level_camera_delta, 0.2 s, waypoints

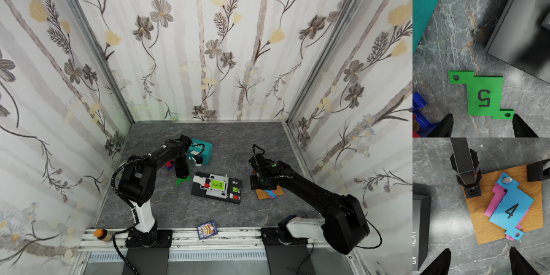R 276 814 349, 11 97 21, 99 -11 -1, 67. L -126 848 443, 6 100 1, 26 -1 -97, 69. Camera 908, 0 78 63, 100 0 0

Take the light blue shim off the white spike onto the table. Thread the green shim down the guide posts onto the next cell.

R527492522519527504501 L492512496499501508501
